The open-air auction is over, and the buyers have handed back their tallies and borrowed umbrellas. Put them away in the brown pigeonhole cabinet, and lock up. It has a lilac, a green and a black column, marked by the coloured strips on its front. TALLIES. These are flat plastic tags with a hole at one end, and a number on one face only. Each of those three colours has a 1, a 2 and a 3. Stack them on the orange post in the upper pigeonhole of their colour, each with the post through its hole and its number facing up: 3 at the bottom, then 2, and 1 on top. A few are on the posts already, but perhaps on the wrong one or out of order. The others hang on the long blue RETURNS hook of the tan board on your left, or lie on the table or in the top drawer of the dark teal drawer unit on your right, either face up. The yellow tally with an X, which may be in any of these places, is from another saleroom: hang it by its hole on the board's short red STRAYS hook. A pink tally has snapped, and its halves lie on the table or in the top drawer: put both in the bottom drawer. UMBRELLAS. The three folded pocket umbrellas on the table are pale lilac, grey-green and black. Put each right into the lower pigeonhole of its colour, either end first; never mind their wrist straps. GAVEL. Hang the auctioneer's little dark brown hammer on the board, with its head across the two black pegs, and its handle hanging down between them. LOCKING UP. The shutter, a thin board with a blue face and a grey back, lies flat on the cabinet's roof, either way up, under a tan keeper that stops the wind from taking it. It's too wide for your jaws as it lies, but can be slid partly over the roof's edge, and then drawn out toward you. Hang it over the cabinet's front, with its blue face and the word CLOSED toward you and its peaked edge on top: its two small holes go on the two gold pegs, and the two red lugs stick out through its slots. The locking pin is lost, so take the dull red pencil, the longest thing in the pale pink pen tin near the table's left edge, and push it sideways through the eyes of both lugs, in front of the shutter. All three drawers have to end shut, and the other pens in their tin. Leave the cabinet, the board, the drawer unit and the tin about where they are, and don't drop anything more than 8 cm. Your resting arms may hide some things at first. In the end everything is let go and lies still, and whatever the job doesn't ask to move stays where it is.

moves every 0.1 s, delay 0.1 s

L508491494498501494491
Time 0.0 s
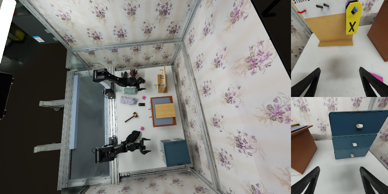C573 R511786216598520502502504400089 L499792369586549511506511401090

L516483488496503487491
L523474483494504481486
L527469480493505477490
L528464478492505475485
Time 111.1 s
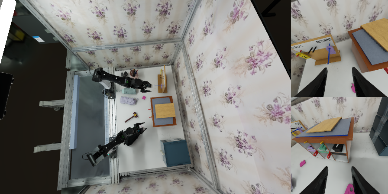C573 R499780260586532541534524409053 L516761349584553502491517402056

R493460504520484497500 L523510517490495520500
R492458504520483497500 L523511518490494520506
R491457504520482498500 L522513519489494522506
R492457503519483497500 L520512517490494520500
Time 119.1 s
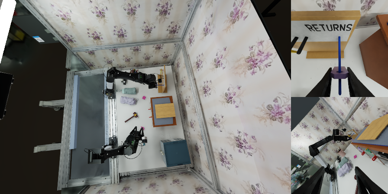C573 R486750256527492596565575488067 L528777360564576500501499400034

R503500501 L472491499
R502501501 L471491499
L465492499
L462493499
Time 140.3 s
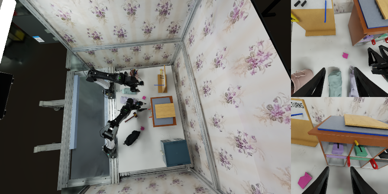C573 R500787305594532509513491401046 L486770348559580495498496400065

R497476457495501502506 L491511472496485515506
R497479458494500504506 L489513473496485515506
R496481460493498505500 L488513473497485515500
R497484475496498503500 L489508484498488511500
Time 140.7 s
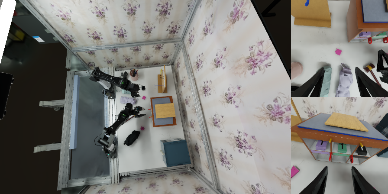C573 R498783291593537506512485402052 L485774338549587497507493401071

R495487475494497504500 L490507484498488512500
R493489472493496505500 L489508481498487513500
R491489463490496507500 L490510473498487515500
R490487460490496508508 L487515467497487517506
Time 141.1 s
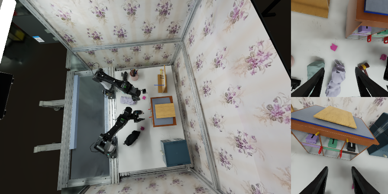C573 R496782281590544505516477404052 L483778330539592498517491402071

R487489462489495510508 L485516468497486518506
R486494465489494511505 L485514471497487517500
R484498465489493512505 L483514468496487518500
R483500464489493514500 L482515466496487519500
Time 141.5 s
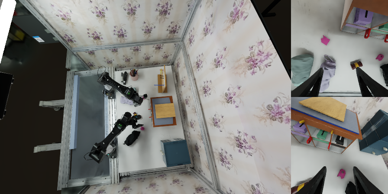C573 R491779266584555503524469408061 L482784317524597498529491405076

R484500469490493512500 L482513469496488518500
R483499468491492513500 L481514469497488519507
R481501467492491514500 L480513469497487520507
R481500466493492514500 L481512469497488520500
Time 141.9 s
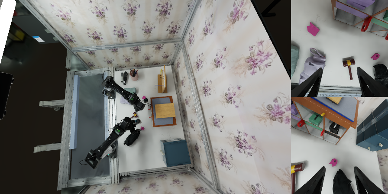C573 R486780256576565502533465412063 L481789307513599495539491408081

R480500467495491514509 L479514470497489520500
R479501467495490514509 L477514471498489521500
R478502465496489515505 L477513471498489521500
R477501465498488515506 L478517478499491518500
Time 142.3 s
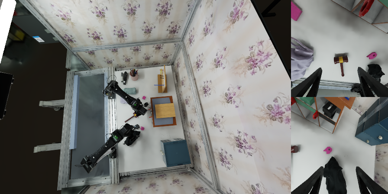C573 R479780241564577502543466416072 L480794294498600490549493413083

R477501466500487515506 L477520487500493515500
R476502467501486515500 L478523494501495512500
R482501482501487510500 L482517498502496509500
R478503486503485510506 L485513500503498508500
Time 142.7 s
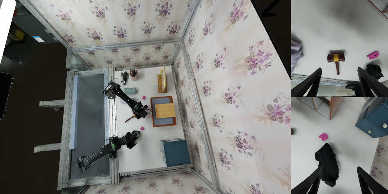C573 R474781228554584505550473418077 L477799290491599488554495416083

R475505486506484511506 L487507501503498506500
R475504482508486511500 L488504502503499506500
R472508492510485509506 L487503503503499506500
R471511505512482508506 L487503504503499506500
